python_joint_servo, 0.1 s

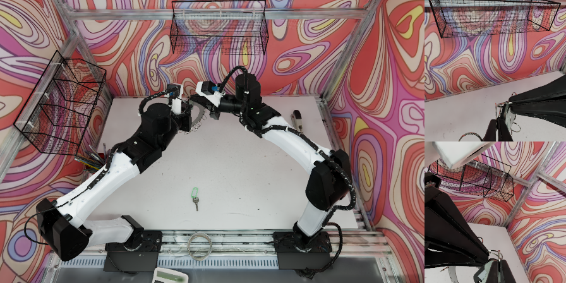R joints 35 98 88 4 -37 -27, 363 72 381, 30 95 -10, 89 -25 39, 2. L joints -37 68 64 -7 -19 -3, 350 103 366, 93 -31 -21, -31 -95 0, 2. Camera -184 -1 937, 56 2 -83, 1 -100 -2
right.servo_j([0.611, 1.713, 1.534, 0.071, -0.648, -0.472])
right.gripper.move(0.002)
left.servo_j([-0.646, 1.192, 1.118, -0.123, -0.324, -0.059])
left.gripper.move(0.002)

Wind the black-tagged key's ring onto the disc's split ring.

right.servo_j([0.607, 1.722, 1.511, 0.122, -0.659, -0.193])
right.gripper.move(0.000)
left.servo_j([-0.637, 1.193, 1.118, -0.130, -0.310, -0.055])
left.gripper.move(0.000)
